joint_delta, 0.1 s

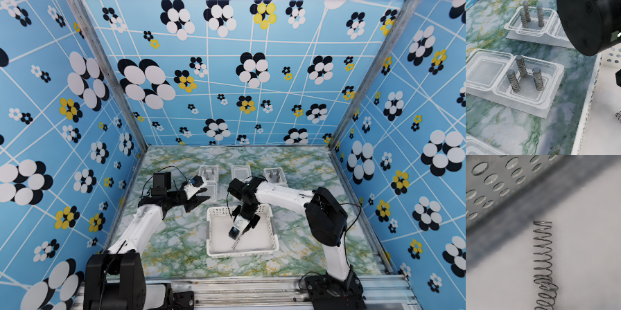R joints 46 118 89 -63 -24 -97, 219 13 66, -31 25 -92, 62 79 1, 25. L joints -4 82 53 -19 54 49, 330 146 190, 32 -83 -45, -94 -32 -9, 35. Camera -74 84 878, 66 -7 -75, -10 -99 1

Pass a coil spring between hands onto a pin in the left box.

R501498494505503503501 L500500500500500500501
